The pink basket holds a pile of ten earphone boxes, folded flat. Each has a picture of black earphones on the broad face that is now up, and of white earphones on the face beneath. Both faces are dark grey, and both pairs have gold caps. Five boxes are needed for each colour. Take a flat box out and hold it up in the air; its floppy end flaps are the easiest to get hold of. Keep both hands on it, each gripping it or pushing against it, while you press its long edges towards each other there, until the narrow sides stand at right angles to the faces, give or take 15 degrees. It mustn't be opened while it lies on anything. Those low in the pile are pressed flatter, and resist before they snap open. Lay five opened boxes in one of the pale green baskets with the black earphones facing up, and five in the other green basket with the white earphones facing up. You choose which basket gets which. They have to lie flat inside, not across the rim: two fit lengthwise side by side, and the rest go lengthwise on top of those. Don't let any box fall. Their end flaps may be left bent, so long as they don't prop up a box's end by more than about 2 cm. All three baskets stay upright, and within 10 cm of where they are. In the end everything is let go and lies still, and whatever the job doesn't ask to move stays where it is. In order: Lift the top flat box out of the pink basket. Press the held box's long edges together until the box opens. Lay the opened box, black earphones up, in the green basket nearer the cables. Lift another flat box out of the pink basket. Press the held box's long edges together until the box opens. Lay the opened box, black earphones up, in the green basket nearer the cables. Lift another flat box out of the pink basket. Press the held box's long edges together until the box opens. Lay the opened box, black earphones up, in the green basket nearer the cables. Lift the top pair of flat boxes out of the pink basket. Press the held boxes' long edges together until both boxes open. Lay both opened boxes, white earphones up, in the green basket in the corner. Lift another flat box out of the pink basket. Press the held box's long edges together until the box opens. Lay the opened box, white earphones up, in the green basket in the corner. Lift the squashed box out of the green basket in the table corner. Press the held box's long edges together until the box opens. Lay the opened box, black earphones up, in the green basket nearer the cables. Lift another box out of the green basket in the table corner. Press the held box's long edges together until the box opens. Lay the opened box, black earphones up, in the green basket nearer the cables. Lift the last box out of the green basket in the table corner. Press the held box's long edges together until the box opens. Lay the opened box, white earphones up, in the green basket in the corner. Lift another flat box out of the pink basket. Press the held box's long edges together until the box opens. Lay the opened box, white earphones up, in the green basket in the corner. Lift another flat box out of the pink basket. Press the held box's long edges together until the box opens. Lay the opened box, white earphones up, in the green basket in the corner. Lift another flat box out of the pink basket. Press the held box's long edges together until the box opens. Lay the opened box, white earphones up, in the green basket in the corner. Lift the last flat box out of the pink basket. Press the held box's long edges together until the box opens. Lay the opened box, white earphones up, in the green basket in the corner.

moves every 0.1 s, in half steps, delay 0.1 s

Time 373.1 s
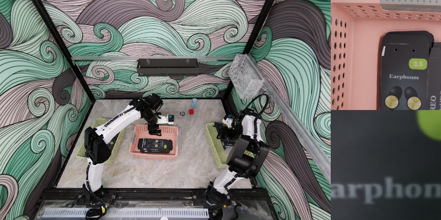C549 R582688359472595513596528504070 L489674367535593507499508400084

R506480506506488494500 L438574475481510538500
R506480510508490493500 L443572475481510535500
R506484510507494495500 L449562476481508531500
R502490505504496497500 L460542478486506522500
R501492503 L469518481490502515500
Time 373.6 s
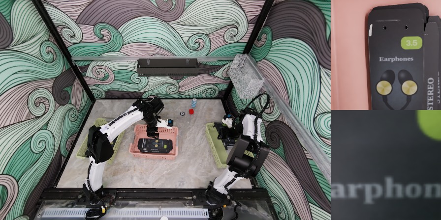C549 R582687358474596512596525509070 L485683366524597501493503400084

R501494503 L480500487494500506500
L489494494
L496494498
L500492500
L503492499
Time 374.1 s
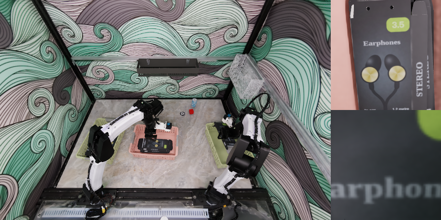C549 R583686359474596513596525510070 L481685364519598498492499400084

L503492499
L503492499
L503494499
L503494499
L502494501
L504494502
L504492502
L504492502
R500526500 L551522503500498491494
R500554500 L598552504499496481494
R500578500 L631582504498494478489
R502588505 L650612501494494478492
R507588513505502498500 L627628502493494484500
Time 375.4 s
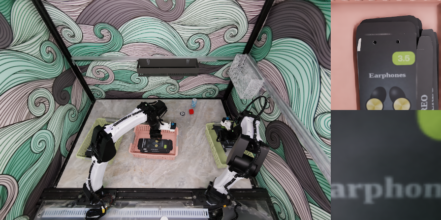C549 R582693357473596511596526510070 L492689364527596499494500400074

R507588516506502497500 L599622507495494488500
R508584514 L565598511500494491500
R507576513 L541586509501496494500
R508564514 L522576505
R506558510 L514570503
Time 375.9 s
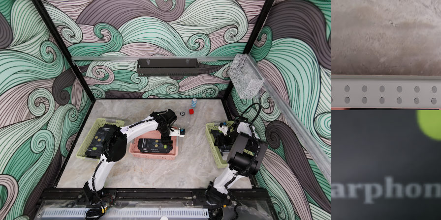C549 R582705357474596513596525510070 L506705364533594498496499400072

R505544507 L508564502
R503534504 L505558498
R501526503 L505552496495500504500
R498524499 L505548496495500504500
R497524496 L505544496495500504500
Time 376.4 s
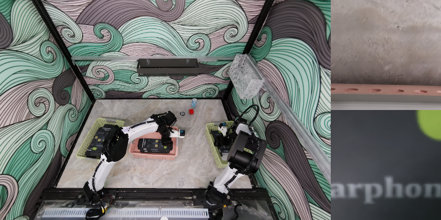C549 R583709359475596516597523511070 L506708364535594499496501400072

R497520494 L504546493494502506500
R497512496 L502546492494502506500
R498512492 L502546492494502506500
R498510492 L501538494494500506500
R499508490 L500522496
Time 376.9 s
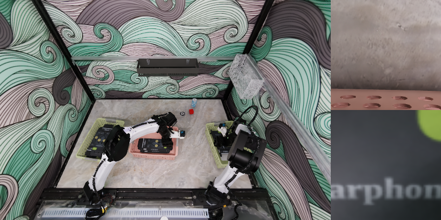C549 R582711359474595515596524510070 L506712364533594498497499400072

L501506498
R502492501 L503496499
R502492501 L503494499
R502492501 L503494499
R502492501 L503496499
R502492501 L503496499
R502494501 L502496501
R502494501 L502496501
R502494501 L501496503
R502494501 L501496503
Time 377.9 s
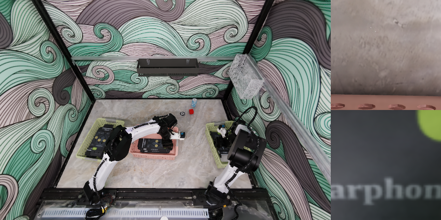C549 R582713358474596513596525510070 L506714364532595497497498400071

R501494503 L501496503
R501494503 L501496503
R503494504 L501496503
R503494504 L501496503
R503494504503500499514 L502496501501500498482
R502496505503500499507 L500498500501500498482
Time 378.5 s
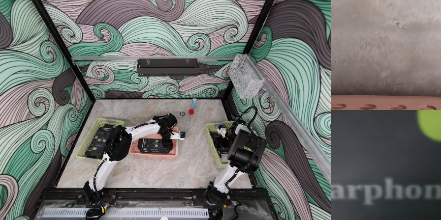C549 R582713358474596512596525509072 L506714364532595497497498400067

R503496506 L500498500501500498491
R503498506
R503500504
hold
L498498499500500500506
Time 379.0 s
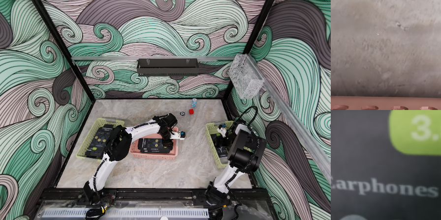C549 R582712358474596513596525510077 L507714364533595497497498400058

hold
L496498498
hold
L496498498
L496498498
L496498498
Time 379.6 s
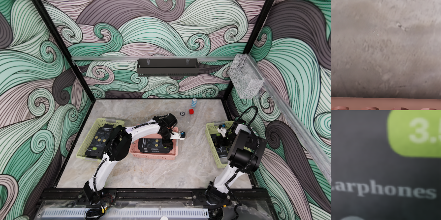C549 R582712358474596514596524510077 L507714364533594498497499400058

L496498498
L496498498
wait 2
L499496502
L501492507
L508492511
L517492514
L526494519
L531506519
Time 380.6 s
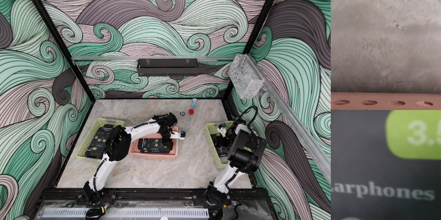C549 R582712359475596514597524510077 L507711364533594498497499400058

L518528512
L507542504494500506500
L502540501494500506500
L504532502
L507528504
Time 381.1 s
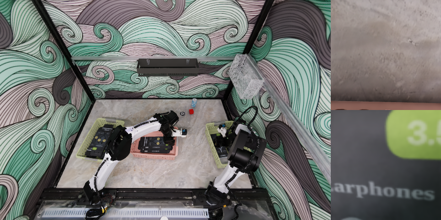C549 R582712359475596514597524510077 L509710366534594498497499400058

L507528504
L505526503
L504516502
L505504503
L505496503
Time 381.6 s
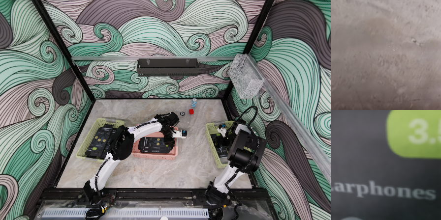C549 R582712358474596514596524510077 L509714366532595497497498400058

L504496502
hold
hold
L504508500500500500514
L507516499500500500511
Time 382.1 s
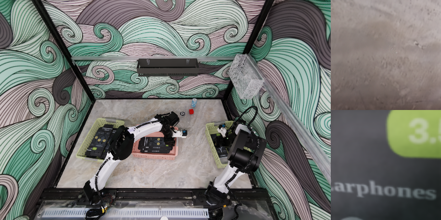C549 R582712358474596514596524510077 L510714367532595497497498400060

L506514501500500500506
L504512500
L502506501
hold
hold
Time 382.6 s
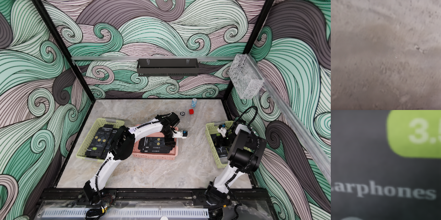C549 R582712358474596514596524510077 L510715367532595497497498400069

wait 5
R502486501 L502502501500500500494
R504472502 L502502501500500500494
R505452503 L500472500502500492488
R510432508 L497444501502500485488
R510416508 L491396500499500472488
R508410502 L484346500499500461489
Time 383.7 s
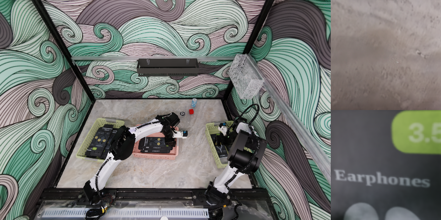C549 R583707359474596513596525510077 L511715366534594496497497400058

R499406493504500505500 L474296502501500448494
R490404485505500507500 L467270507503500440494
R474404477511502513500 L452272501503502440494
R461404476518504517500 L445290492500504443504
R445406472524506522500 L442304484498506446500
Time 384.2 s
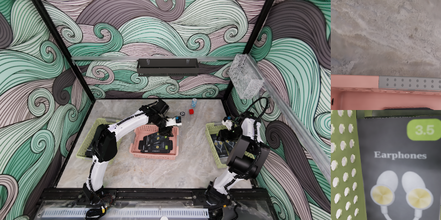C549 R582690359472594519596526509077 L507682369561579499499499400058

R437410470529508525500 L446310482496508445500
R426420464529508530500 L458310477496508445500
R423426462530510533500 L470302476494506444500
R421430465532508534500 L496324491488496443500
R420430467533508535500 L514350503480488445500
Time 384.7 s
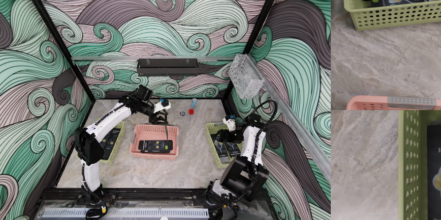C549 R571673352462584539592536511077 L500651372583556498500497400058

R420428472535506535500 L532392520469482449500
R421428477535504535500 L542424535462478449500
R420426483536500538500 L545444539452478451500
R419426489536498538500 L546454537447482450500
R420424492537494541500 L541452529448486449500
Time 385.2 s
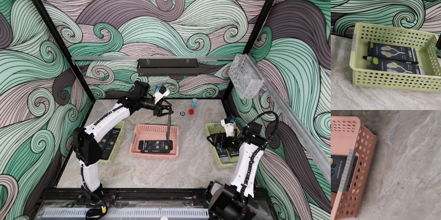C549 R556661345450565558585550518077 L507638378595531501510473404058

R420420492537490541500 L539454520447492450500
R421418486537484541500 L532456504447500450500
R421418477535480540500 L526452494447504450500
R423420466532474541500 L515452481446512452500
R425424458531470540500 L508452473447516455500
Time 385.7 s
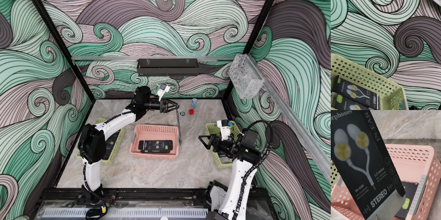C549 R540648340434538565570562535077 L515637381600505499503438422058

R449442472521478528500 L499456477467512465500
R473462487514486517500 L493460480483508477500
R492476502507492508500 L489464487496504486500
R499486506505496503500 L489472491500500491500
R499490506506496501500 L491482495501498494500
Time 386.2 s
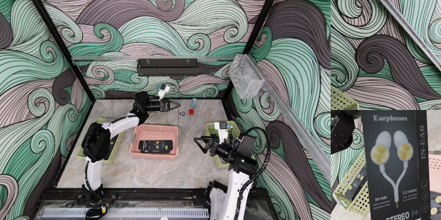C549 R532641334424522561557567547077 L517633378599489493487424436058

R501492507 L492488498
R501494507 L492490498
R502496505 L494488499
L494486499
L496484500
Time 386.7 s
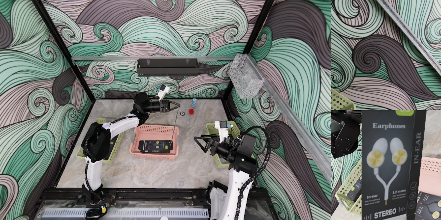C549 R532640335423520560556567549077 L516633378599488493486424437058

L496484500
L496484498
L495484497
L497488496
L498496499
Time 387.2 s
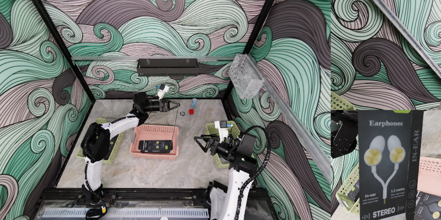C549 R532640335423520560556567550077 L516632378599487494486424436058

hold
L501506503
L502506501
L502506501
L502506501
L501506503
L501506503
L502506501
L502506501
